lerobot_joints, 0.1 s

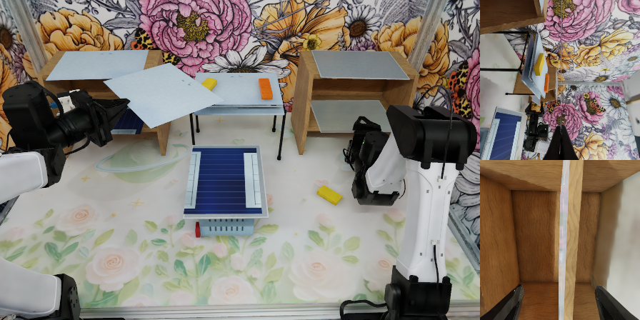R joints -4 124 43 80 8 90, 504 -356 110, 98 -19 -2, -2 -1 -100, 71. L joints 9 70 36 33 50 -90, 365 232 286, 76 -65 -2, 2 0 100, 1. Camera -246 11 664, 75 -3 -66, -3 -100 2
{"right_j1.pos": -4.1, "right_j2.pos": 124.5, "right_j3.pos": 43.3, "right_j4.pos": 79.8, "right_j5.pos": 7.8, "right_j6.pos": 89.6, "right_grip.pos": 79, "left_j1.pos": 9.0, "left_j2.pos": 70.4, "left_j3.pos": 36.3, "left_j4.pos": 33.1, "left_j5.pos": 49.7, "left_j6.pos": -89.8, "left_grip.pos": 1}

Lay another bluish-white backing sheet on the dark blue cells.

{"right_j1.pos": -4.1, "right_j2.pos": 124.5, "right_j3.pos": 43.3, "right_j4.pos": 79.8, "right_j5.pos": 7.8, "right_j6.pos": 89.6, "right_grip.pos": 78, "left_j1.pos": 7.8, "left_j2.pos": 71.0, "left_j3.pos": 32.6, "left_j4.pos": 39.8, "left_j5.pos": 58.8, "left_j6.pos": -91.1, "left_grip.pos": 0}
